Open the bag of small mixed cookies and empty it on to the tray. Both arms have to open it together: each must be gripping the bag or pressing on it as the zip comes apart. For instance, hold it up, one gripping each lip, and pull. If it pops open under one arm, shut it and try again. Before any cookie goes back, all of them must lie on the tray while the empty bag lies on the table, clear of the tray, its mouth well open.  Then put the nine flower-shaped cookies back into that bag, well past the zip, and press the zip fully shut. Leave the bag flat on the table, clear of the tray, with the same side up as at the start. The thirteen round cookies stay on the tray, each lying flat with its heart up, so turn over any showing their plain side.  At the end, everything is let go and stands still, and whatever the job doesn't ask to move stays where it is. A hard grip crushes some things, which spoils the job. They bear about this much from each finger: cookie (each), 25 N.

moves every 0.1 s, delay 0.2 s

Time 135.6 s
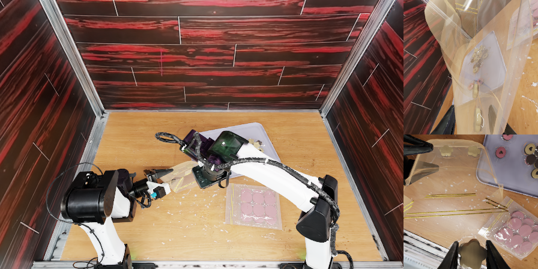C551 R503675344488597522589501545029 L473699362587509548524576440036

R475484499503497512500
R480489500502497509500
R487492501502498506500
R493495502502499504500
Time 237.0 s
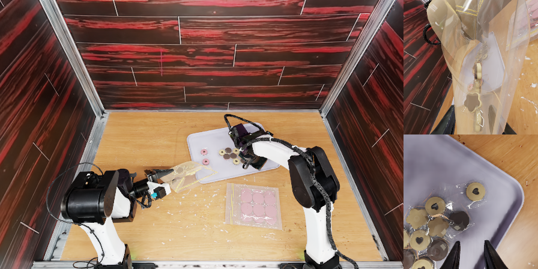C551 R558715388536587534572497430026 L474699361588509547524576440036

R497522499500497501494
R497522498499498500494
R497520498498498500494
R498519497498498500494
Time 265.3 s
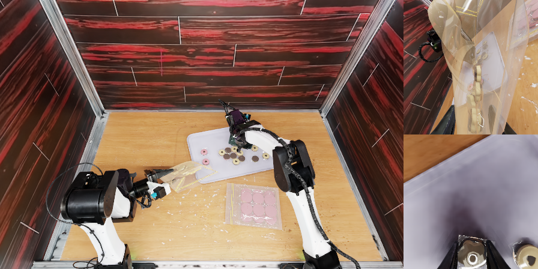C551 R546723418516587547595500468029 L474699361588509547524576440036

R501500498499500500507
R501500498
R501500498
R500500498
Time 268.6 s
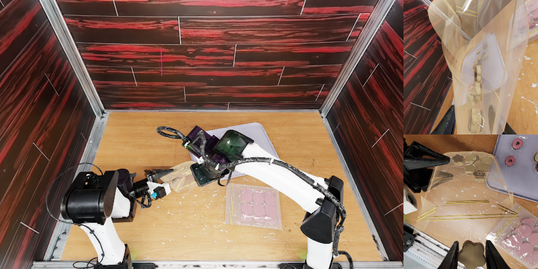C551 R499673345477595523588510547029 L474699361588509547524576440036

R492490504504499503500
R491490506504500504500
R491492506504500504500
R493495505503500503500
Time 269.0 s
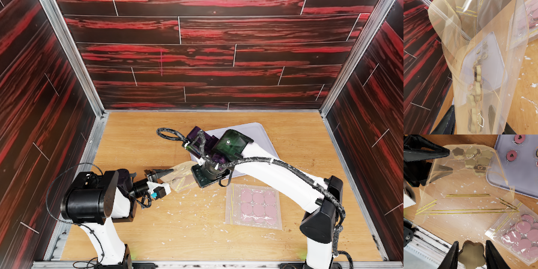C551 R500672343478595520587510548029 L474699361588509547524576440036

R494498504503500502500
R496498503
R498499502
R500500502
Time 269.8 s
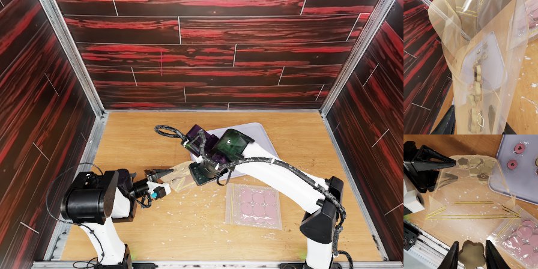C551 R498670344475594523586511549029 L474699361588509547524576440036

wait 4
R495512508
R489523516499499500500
R486530520
R484533520
R487526517
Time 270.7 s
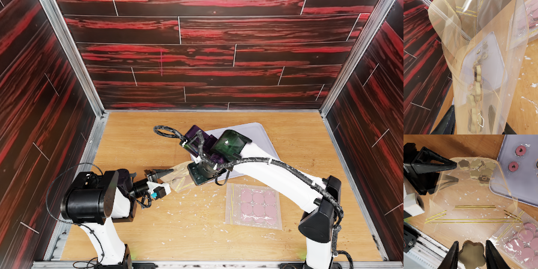C551 R496673346475594524586511550029 L474699361588509547524576440036

R489517514
R493509509499500502514
R496505505499500502510
R498505503498500501505
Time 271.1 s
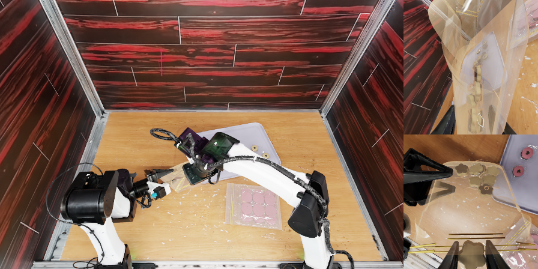C551 R492681350476594524586510550031 L474699361588509547524576440036

R499504502
R499504501
R499504501
R502499498
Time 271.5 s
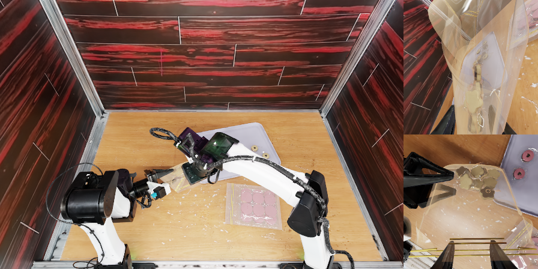C551 R492681351475594524586510550039 L474699361588509547524576440036

R504493495
R510481488
R516470481
R520462476
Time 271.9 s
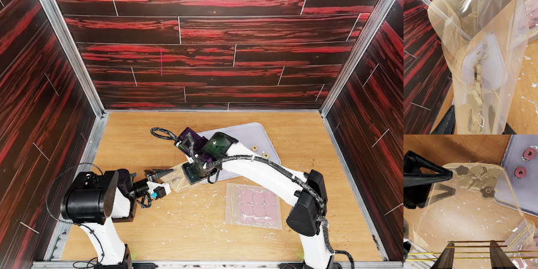C551 R492682351475594523586511550039 L474699361588509547524576440036

R522453474
R529464482503502503507 L506501504
R535480490503503503507 L513502508
R562505503505505501505 L501500502
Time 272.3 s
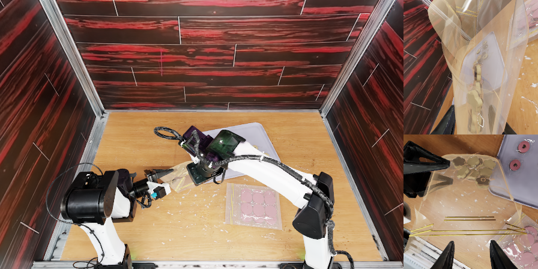C551 R497676347476595521586510550040 L474699362588509547524576440036

R582521516507507501500 L486499495
R593530534511508502500 L493500500
R588528546514507504500 L511501506
R569532563516504505500 L513500502501503500500
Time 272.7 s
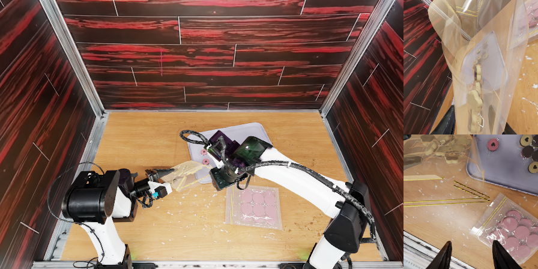C551 R519682346482596522590507544046 L473699362587510549525576440036

R557538575517502504500 L499500499
R544544586517500503500 L490500499
R536549593516499502500 L492499498
R525542585514498502500 L500498497
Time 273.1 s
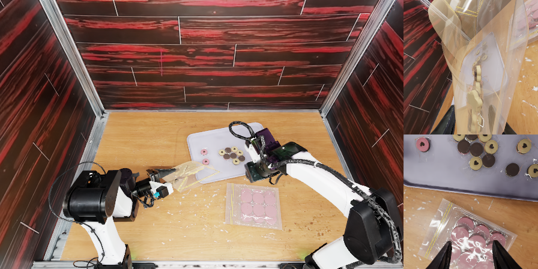C551 R548697364486593533595503532046 L475699362587510548524576440036

R518531573514498502500 L502498497
R505505551514497503500 L502498497
R495487536513496504500 L502498497
R491481521510497503500 L501498497
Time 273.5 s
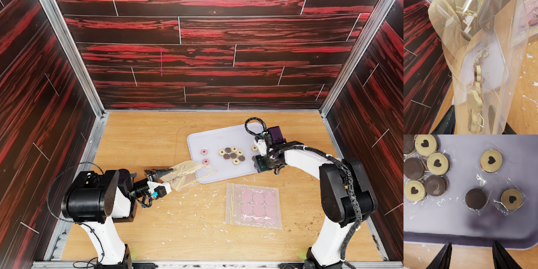C551 R561717384488592537596501528046 L474700362587510549525576440036

R492484514507498503500 L501498498
R493488509505498502500
R494489507504498502500
R495490506503499502500
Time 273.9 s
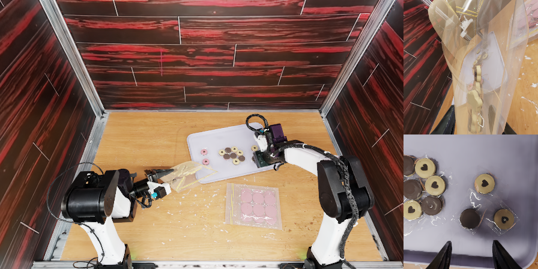C551 R561716390486589543595500530046 L474699362587509547524576440036

R497491505
R498494502
R499496500
R500497500
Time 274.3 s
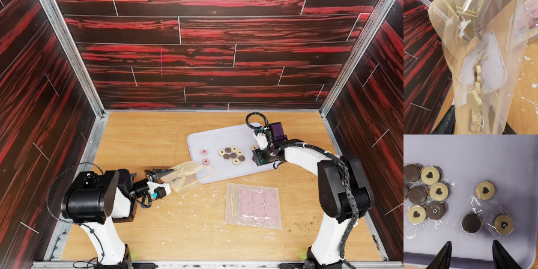C551 R560714392484588545595501531046 L474699361588509547524576440036

R501497500
R501497500
R500497499
R500498499
R500498499
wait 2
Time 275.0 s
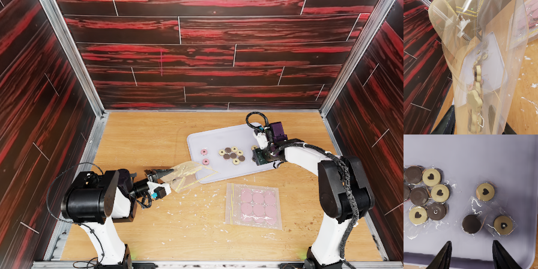C551 R560713392484588545595501531046 L474699361588509547524576440036

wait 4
L493501504501496503500
L487501508502492507500
L474503515503484513500
L465507520503477519500
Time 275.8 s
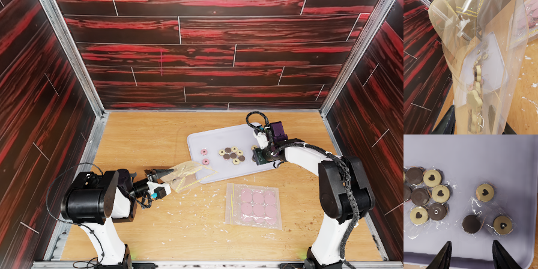C551 R560713392484587546595501531046 L473699362587509548524578442036

L459513523502473522500
L456519523501471524500
L454523523500470524500
L452523524500469525500
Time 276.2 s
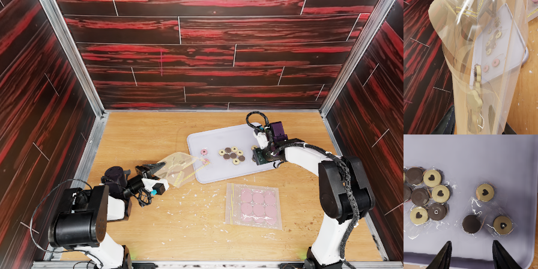C551 R560713392484587546595501531046 L464695368574516566521587455036

L451520524502469525500
L449517525503468526500
L450519524504469525500
L451523523505470524500
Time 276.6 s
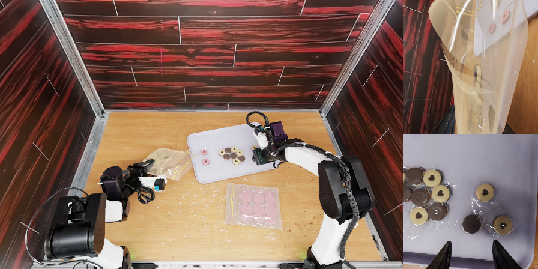C551 R560713392484587546595501531046 L452700374547528584512592463036

L463529518504477519500
L473527513505484514500
L484516510507490509500
L490510507506494505500
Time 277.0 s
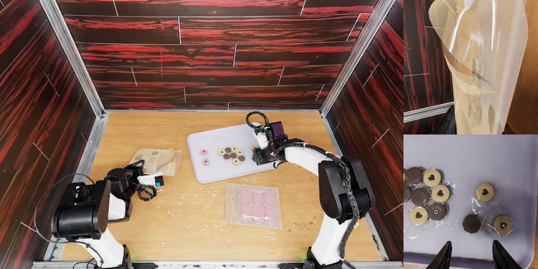C551 R560713392484587546595501531046 L439710380519535592501593464036

L495506506499496503534
L497503506493497502534
L498506505485498502521
L499509504480499502500
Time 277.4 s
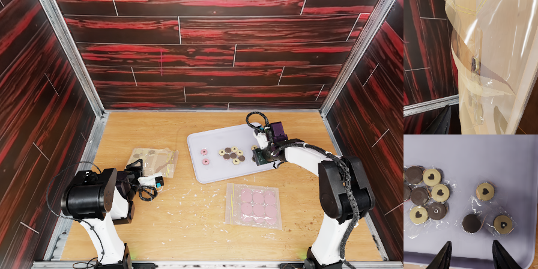C551 R560713392484588546595501531046 L436713382512533594498595467059

L499517493476499502500
L500527481473499502500
L499528464478499501500
L499522456484499501500
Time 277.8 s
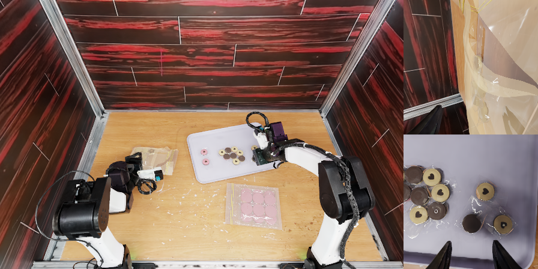C551 R560713392484588546595501531046 L436710384510543590496590457069

L498512452490499501500
L497504453493500500500
L496481464495500500500
L497464470495500500500
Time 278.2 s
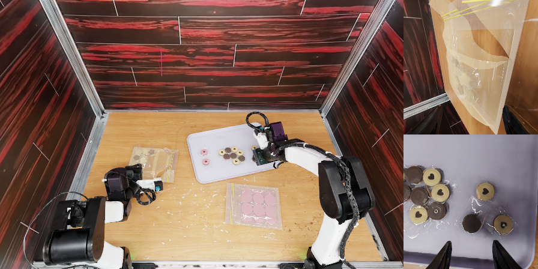C551 R560713392484588546595501531046 L436714372510554584495584447069

L504470487489501498495
L507485500482502497495
L513500517470502495490
L519505525462501494490
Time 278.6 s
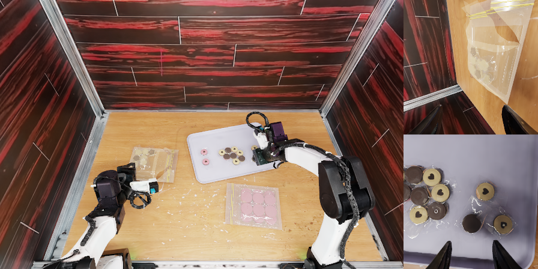C551 R560713392484588546595501531046 L435697366508549587494587451067

L525502529459500495490
L526500528459498497490
L527514517456497500490
L527525507454496502490
